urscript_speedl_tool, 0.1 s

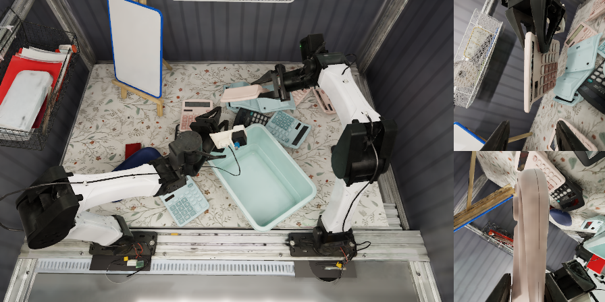R 86 627 532, -89 44 8, 19 53 -83, 29. L -19 632 436, 44 10 89, 37 89 -28, 45. Camera 870, 0 89 46, 100 0 0

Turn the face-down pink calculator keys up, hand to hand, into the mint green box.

speedl(in_tool([0.003, 0.006, -0.001, 0.00, 0.00, 0.00]), a=5) # right
rq_move(255) # right
speedl(in_tool([0.000, 0.000, 0.000, 0.00, 0.00, 0.00]), a=5) # left
rq_move(129) # left
